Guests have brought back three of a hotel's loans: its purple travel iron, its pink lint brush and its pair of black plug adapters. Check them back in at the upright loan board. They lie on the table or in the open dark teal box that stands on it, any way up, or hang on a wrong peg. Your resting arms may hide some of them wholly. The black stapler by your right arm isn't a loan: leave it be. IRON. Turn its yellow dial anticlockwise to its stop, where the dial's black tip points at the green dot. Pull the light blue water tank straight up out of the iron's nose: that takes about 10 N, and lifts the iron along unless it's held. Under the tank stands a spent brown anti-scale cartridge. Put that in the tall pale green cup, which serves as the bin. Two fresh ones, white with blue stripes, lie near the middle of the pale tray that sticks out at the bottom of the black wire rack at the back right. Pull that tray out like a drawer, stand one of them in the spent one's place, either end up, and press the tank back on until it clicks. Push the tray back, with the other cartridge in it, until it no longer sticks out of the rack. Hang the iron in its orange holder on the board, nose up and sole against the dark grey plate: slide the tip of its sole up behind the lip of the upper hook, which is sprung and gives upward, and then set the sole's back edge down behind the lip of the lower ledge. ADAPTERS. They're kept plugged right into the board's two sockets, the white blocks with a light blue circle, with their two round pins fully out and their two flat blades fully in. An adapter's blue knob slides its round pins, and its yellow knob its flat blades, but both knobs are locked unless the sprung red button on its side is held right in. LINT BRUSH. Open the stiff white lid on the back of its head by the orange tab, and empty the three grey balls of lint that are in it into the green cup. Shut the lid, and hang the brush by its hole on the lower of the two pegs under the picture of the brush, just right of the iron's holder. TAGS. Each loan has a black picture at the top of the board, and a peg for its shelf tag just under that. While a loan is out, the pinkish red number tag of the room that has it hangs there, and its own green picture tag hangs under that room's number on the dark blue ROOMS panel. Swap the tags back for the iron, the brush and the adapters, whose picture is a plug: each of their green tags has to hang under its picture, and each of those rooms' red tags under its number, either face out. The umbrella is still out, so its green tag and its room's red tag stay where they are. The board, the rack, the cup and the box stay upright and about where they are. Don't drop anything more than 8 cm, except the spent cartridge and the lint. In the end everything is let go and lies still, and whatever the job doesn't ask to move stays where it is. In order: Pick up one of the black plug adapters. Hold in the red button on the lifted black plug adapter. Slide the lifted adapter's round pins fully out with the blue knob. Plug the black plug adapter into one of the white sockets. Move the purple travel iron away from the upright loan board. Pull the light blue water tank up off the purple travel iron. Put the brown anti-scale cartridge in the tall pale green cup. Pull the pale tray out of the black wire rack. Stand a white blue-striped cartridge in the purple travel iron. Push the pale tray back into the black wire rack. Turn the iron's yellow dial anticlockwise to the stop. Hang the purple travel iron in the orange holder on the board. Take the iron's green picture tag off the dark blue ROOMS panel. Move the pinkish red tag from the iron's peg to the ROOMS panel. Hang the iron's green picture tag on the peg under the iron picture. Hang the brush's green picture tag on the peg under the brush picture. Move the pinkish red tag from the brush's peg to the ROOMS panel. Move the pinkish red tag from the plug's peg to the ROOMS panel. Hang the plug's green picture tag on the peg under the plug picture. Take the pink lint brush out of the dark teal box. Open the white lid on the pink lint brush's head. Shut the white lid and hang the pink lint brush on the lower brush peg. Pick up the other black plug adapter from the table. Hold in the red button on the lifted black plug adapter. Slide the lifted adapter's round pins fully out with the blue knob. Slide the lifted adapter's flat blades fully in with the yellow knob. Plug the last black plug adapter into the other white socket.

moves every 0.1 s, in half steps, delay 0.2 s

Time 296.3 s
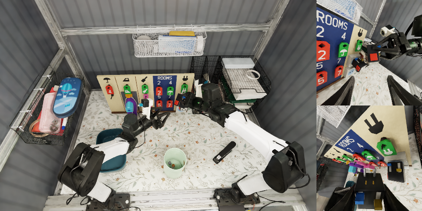C553 R531660382448548571576563514047 L510663369580497560553458427064

R493506514 L537520519491504502500
R493508514 L525514511494504502500
R495508512 L515512505497504503500
R495508512 L514512504497504503500
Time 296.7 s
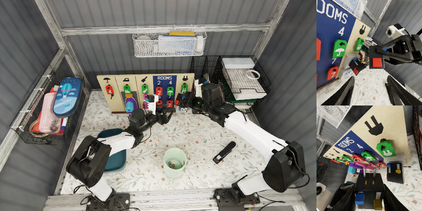C553 R531659382448547571576563514047 L515665373580499560553453429064

R495508510 L514510504497506503500
R495504507 L514510504497506503500
R498500504 L513510502497506503500
L509510498
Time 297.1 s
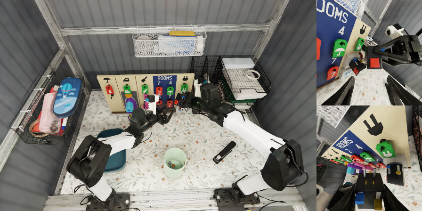C553 R530661384448547572577562514047 L516665374580500560553453430064

L507506496
L505502496
hold
hold
